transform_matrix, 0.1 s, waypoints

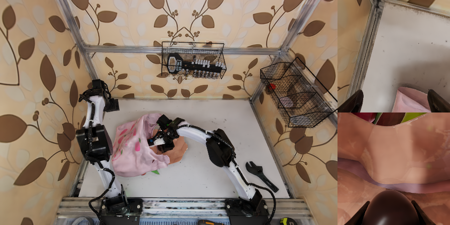R 318 115 26, -6 36 -93, 95 30 6, 55. L 478 429 188, 44 11 -89, 25 -97 0, 86. Camera -140 83 917, 63 -1 -77, 0 -100 1
right matrix: -0.298 0.953 -0.056 0.318 0.883 0.298 0.364 0.115 0.364 0.059 -0.930 0.026; gripper: 0.055
left matrix: 0.865 0.248 0.436 0.478 0.222 -0.969 0.111 0.429 0.450 0.001 -0.893 0.188; gripper: 0.086

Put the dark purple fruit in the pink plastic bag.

right matrix: -0.296 0.954 -0.053 0.320 0.883 0.294 0.366 0.115 0.365 0.062 -0.929 0.030; gripper: 0.050
left matrix: 0.866 0.247 0.434 0.478 0.221 -0.969 0.109 0.429 0.447 0.001 -0.894 0.188
